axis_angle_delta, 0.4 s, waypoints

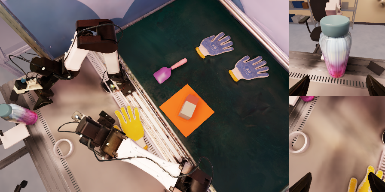R -223 126 139, -22 54 -81, 93 37 -1, 98. L -398 389 133, -94 -12 -31, -12 99 -1, 98. Camera -103 -73 898, 16 24 -96, 83 -56 0

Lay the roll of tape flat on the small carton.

right position: -12.2 0.3 -3.2; rotation: -0.15 -0.15 0.98 13.4; gripper: 9.9
left rotation: 0.06 -0.88 -0.47 0.1; gripper: 9.9
